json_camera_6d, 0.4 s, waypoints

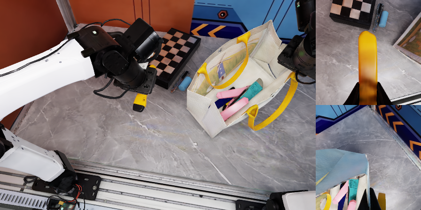R 369 -103 559, 39 4 92, 73 59 -34, 4. L -38 -55 619, 24 17 96, 94 22 -27, 26. Camera 687, 0 -56 -83
{"right": {"position": [0.369, -0.103, 0.559], "rotation": [0.561, -0.804, -0.197, 0.732, 0.593, -0.336], "gripper": 0.004}, "left": {"position": [-0.038, -0.055, 0.619], "rotation": [0.258, -0.960, 0.110, 0.936, 0.221, -0.273], "gripper": 0.026}}

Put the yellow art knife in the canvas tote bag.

{"right": {"position": [0.369, -0.103, 0.559], "rotation": [0.562, -0.804, -0.196, 0.731, 0.593, -0.337], "gripper": 0.000}, "left": {"position": [0.078, -0.122, 0.511], "rotation": [0.391, -0.910, -0.140, 0.782, 0.408, -0.471], "gripper": 0.000}}
